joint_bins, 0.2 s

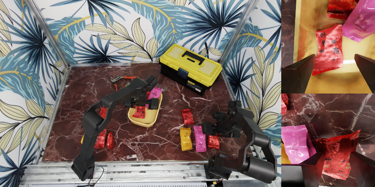R joints -22 77 39 -54 -9 -17, 179 -349 36, 3 15 -99, -8 -99 -15, 34. L joints -40 122 98 -62 -3 -34, 330 37 59, 9 -1 -100, -11 -99 0, 70. Camera -109 24 869, 55 2 -83, 0 -100 -2

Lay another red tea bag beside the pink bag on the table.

128 128 128 128 128 128 0 128 128 127 129 128 128 208
